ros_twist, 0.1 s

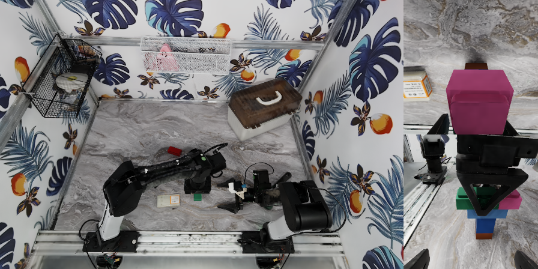R 167 -121 76, 1 98 -18, 100 -1 -1, 85. L 182 -22 84, -5 3 -100, 2 -100 -4, 49. Camera -123 -25 946, 57 -2 -82, 1 -100 2

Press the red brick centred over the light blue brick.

right_twist: {linear: {x: 0.000, y: 0.000, z: 0.000}, angular: {x: 0.00, y: 0.00, z: 0.00}}
right_gripper: {position: 0.084}
left_twist: {linear: {x: -0.005, y: 0.008, z: 0.087}, angular: {x: 0.04, y: 0.00, z: 0.00}}
left_gripper: {position: 0.051}
